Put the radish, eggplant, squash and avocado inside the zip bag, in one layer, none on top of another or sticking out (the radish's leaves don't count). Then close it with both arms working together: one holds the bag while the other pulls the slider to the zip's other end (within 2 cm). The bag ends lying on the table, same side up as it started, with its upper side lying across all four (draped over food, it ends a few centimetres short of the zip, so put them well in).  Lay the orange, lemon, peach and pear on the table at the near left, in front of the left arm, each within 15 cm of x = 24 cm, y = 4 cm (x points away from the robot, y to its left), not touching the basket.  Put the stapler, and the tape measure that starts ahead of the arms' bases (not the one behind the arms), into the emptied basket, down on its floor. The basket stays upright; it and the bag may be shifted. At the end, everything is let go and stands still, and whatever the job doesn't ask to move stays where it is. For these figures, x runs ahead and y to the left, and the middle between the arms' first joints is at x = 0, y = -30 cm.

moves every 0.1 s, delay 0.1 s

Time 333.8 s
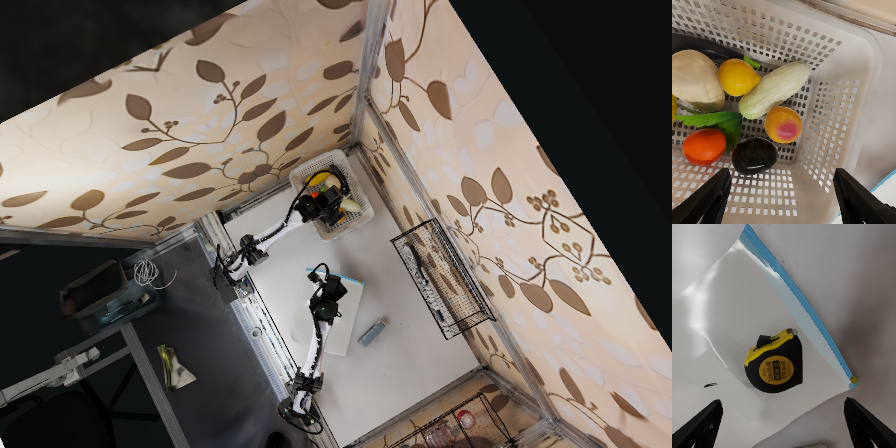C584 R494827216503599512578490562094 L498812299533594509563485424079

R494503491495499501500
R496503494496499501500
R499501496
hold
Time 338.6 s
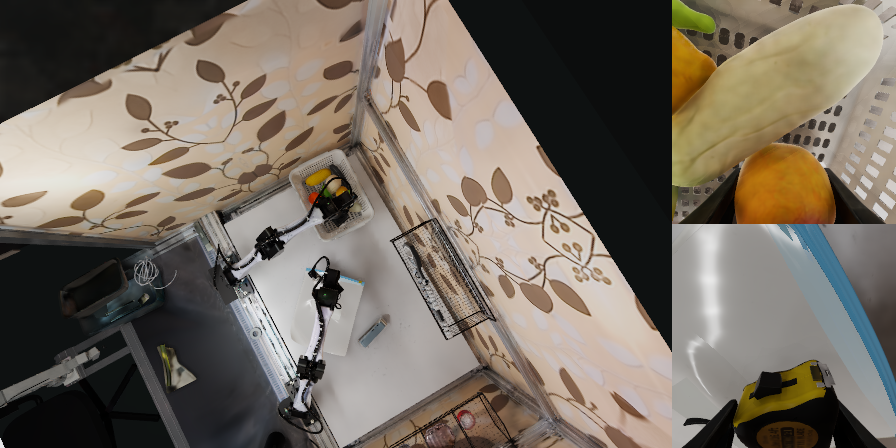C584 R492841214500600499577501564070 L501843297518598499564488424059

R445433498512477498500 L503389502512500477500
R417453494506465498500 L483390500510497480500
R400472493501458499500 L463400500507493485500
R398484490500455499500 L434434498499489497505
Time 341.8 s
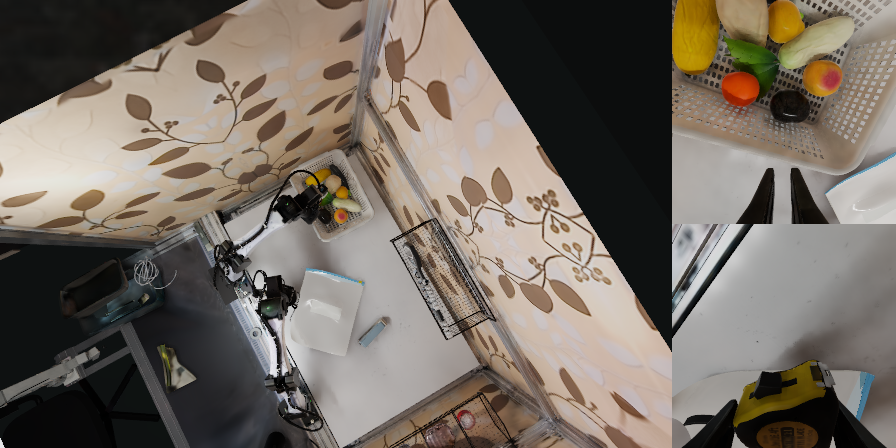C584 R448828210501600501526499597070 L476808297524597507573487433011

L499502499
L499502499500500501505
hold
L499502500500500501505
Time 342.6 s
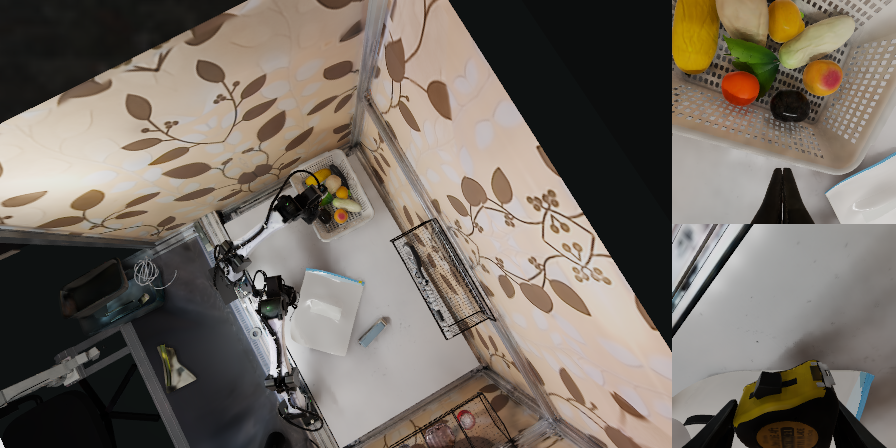C584 R448828210501600501526499597070 L476808297524597507573487433000

hold
R493494499501496500500 L511502500500500498517
R485487498503492500500 L523502500501500496517
R468491496503483500500 L536503501502500494531
R454498494502476500500 L547503504502500491521
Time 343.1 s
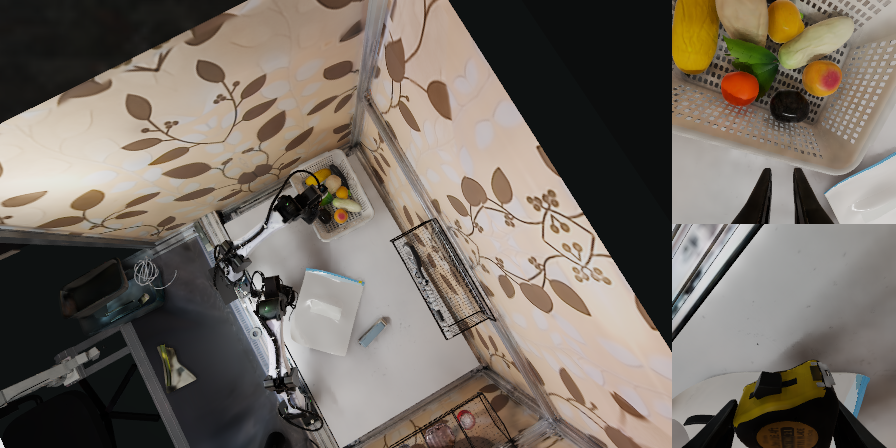C584 R444826210501600503520497598070 L478808297525596508573486434025

R463516496499479500500 L551505504502500490531
R478531499497486500500 L550506505502499490521
R495541502496494499500 L545505505502498491531
R506550503495498498500 L542504506502498491521
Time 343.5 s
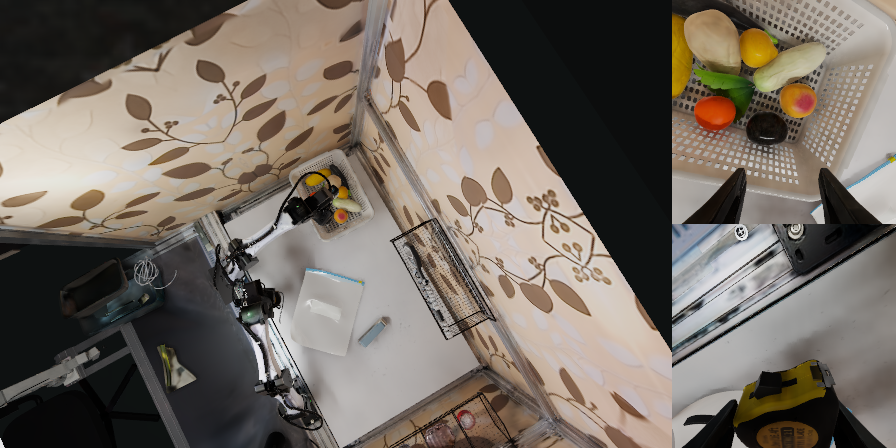C584 R432828208499600503501497600070 L491810297532594509572482433066

R507550503496500498500 L538506505501499493513
R507549504496500498500 L536509505500499494500
R507542504497500498500 L527513504500499497500
R507537504497500498500 L519516503499499500500
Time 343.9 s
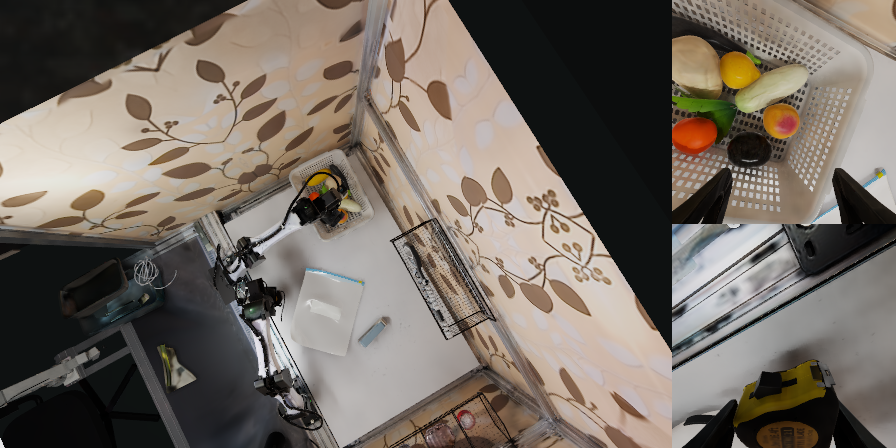C584 R432836208499600502500498600070 L499811297536593510572479433078

R507532502497501498500 L512512502
R508529500496501498500 L510507503
R508527499495501498500 L507504501
R509526498495501498500 L507504501
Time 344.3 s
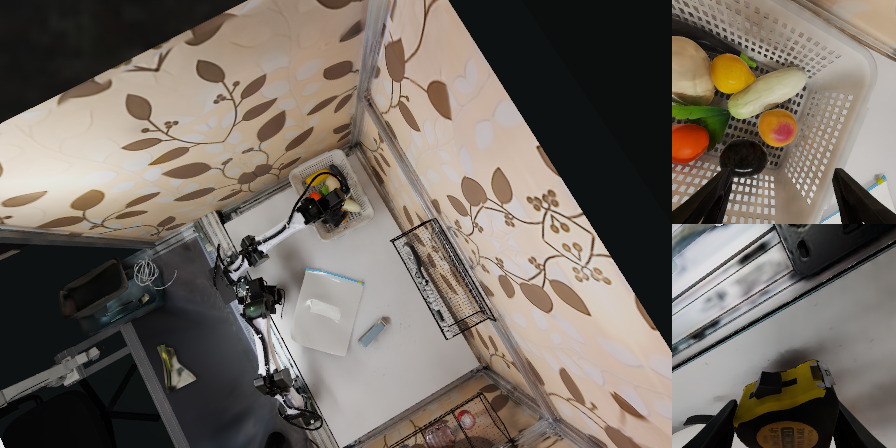C584 R431838209499600504500496600070 L501813298535593509572479434078

R509525497495501498524 L507504501
R509525497495501498524 L507504501
R508523497495501498516 L506504500
R505519497495500498500 L504504500
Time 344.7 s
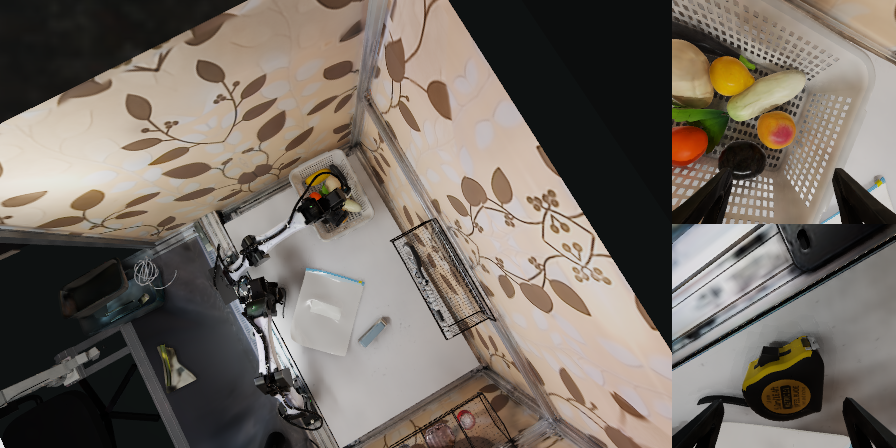C584 R432840210499600503501497600092 L502814298536593509572479434078

R502511497497500498500 L502502500
R501503497
R500498499
R500497499
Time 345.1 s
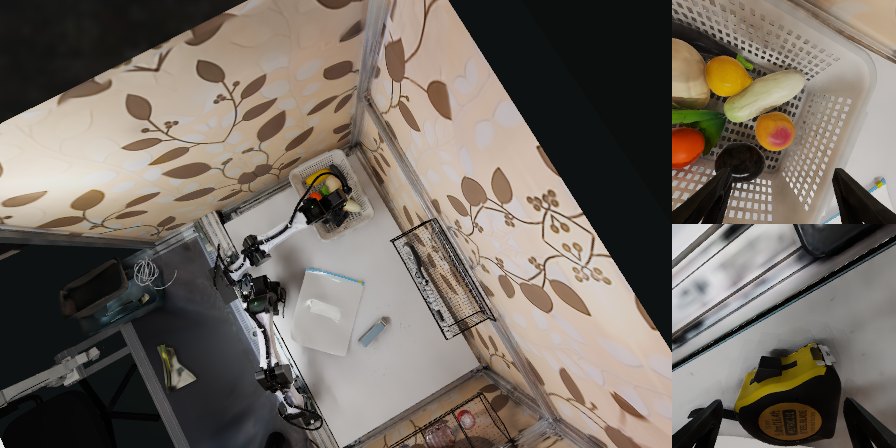C584 R434845209500600499501501600093 L503815298535593509572479434078

R500495500
R500495500
R500496500
R500496500
R500496500
R500496500
R500496500
R500483500 L499510499499503500500
R500470500 L498521498498506501500
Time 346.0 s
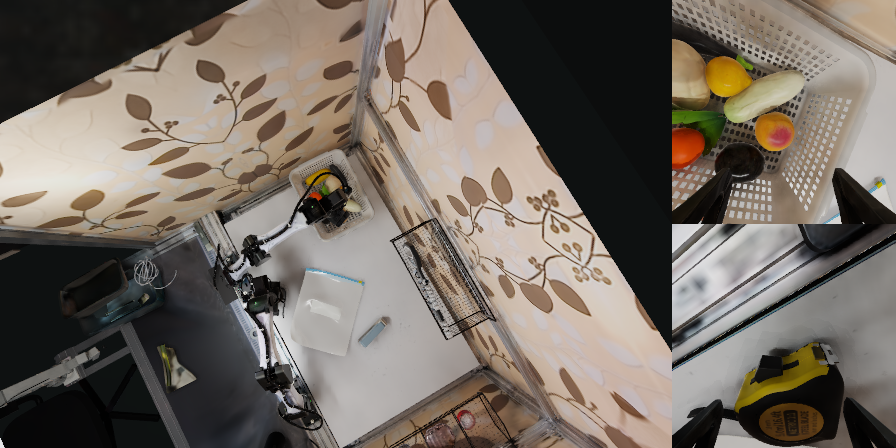C584 R434845209501600499501501600093 L503815298536593509572479434078

R500452500503500501500 L497539496497511503500
R501440500505500502500 L497548494497515503500
R515451491506509502500 L501548497498515502500
R529463485507517503500 L504546499498513501500
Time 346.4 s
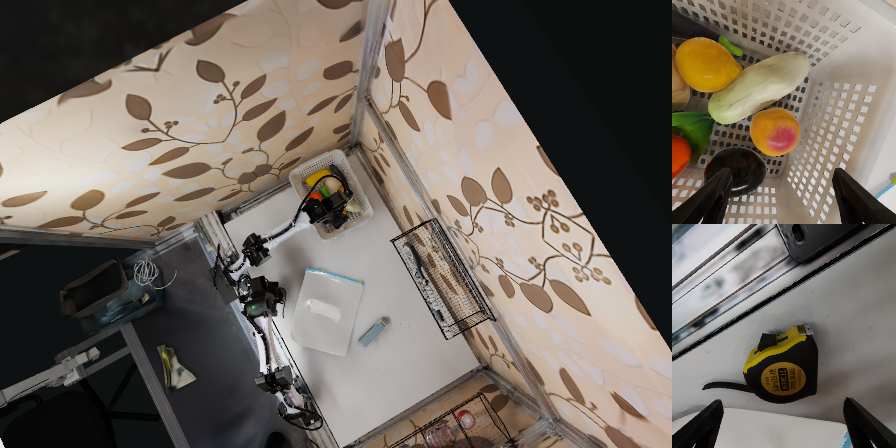C584 R434832210500600504502496600093 L502827295532595501565479427078

R545479478507529504495 L508542502499509500500
R555489484510537505495 L508539502500505500500
R564494486514546506490 L507532501500503499500
R570495487518552507490 L507528500
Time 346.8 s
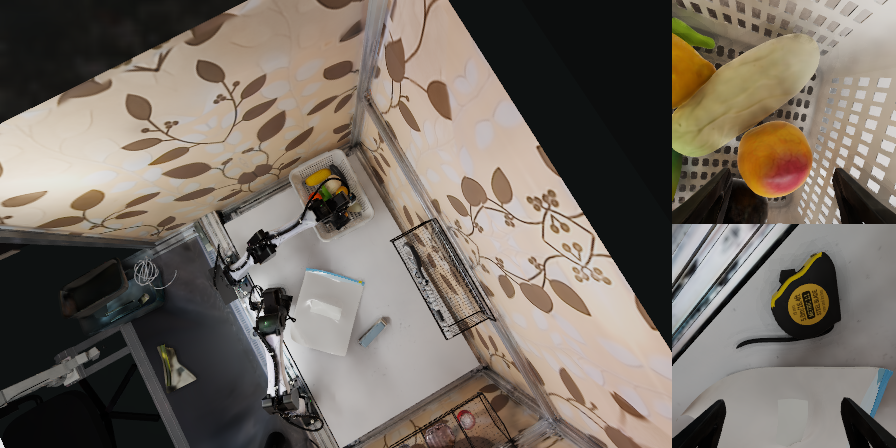C584 R449827198500600506529495596087 L504838296532595499561478424078

R576493486520557507490 L505521499
R581490488522560507490 L504517499
R583490490524561507490 L500512498
R583491489525561507490 L499509497
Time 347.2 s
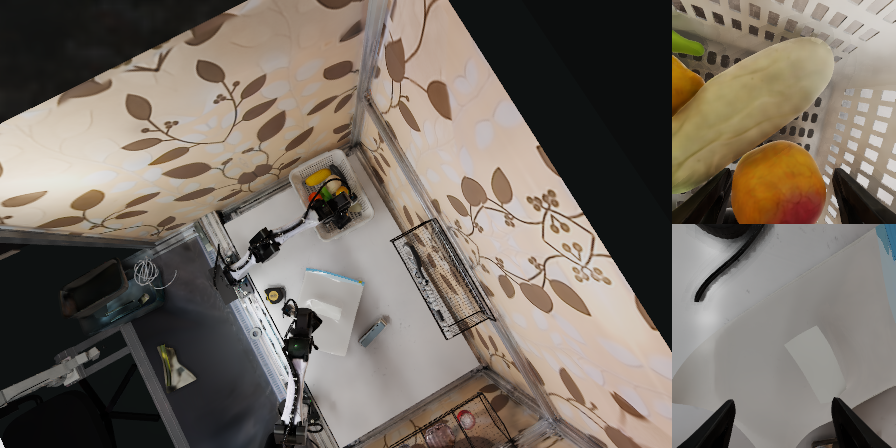C584 R478826186504598521582485556070 L507843297533594500561478424078

R583492488526561506490 L497508496499501501495
R583491489527560506494 L496508496499501502495
R581490491528557505500 L496509496499501502490
R579489492528555504500 L495508496498501502490
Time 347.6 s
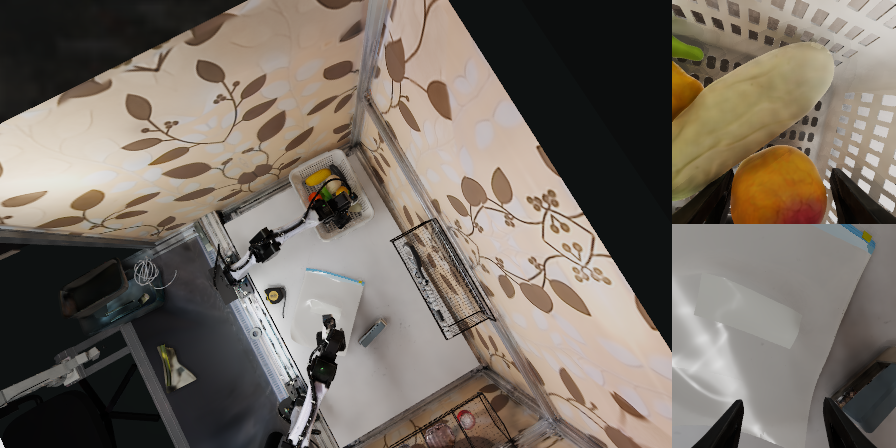C584 R504826174517593532598484493061 L507843297534594500561478424071

R569488495526547502500 L496507497499501502490
R562487498524541501500 L497505497499501501490
R551487502521533500500 L498503498499501501490
R544487503518528499500 L498503498499501501490
